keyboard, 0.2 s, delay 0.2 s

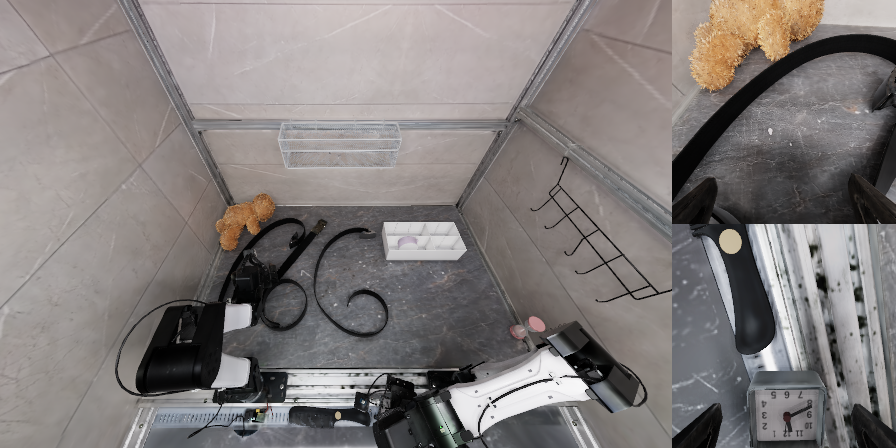R 138 753 -3, -23 97 8, 25 -2 97, 94. L -292 736 400, -24 51 83, 97 5 25, 94. Camera 798, 0 76 65, 100 0 0

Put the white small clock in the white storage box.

R> f6
